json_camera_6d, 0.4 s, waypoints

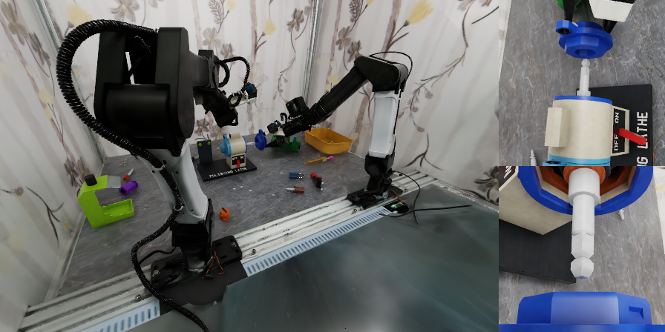R 68 -111 884, -85 37 37, -31 -93 21, 49. L -52 -153 678, 36 23 90, 40 84 -37, 23. Camera 430, 0 -88 -48
{"right": {"position": [0.068, -0.111, 0.884], "rotation": [-0.418, -0.065, -0.906, -0.308, -0.928, 0.209], "gripper": 0.049}, "left": {"position": [-0.052, -0.153, 0.678], "rotation": [0.844, -0.493, -0.211, 0.397, 0.840, -0.371], "gripper": 0.023}}

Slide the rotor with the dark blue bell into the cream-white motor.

{"right": {"position": [0.058, -0.110, 0.879], "rotation": [-0.421, -0.071, -0.904, -0.300, -0.930, 0.213], "gripper": 0.008}, "left": {"position": [-0.052, -0.153, 0.678], "rotation": [0.844, -0.493, -0.211, 0.397, 0.840, -0.371], "gripper": 0.022}}
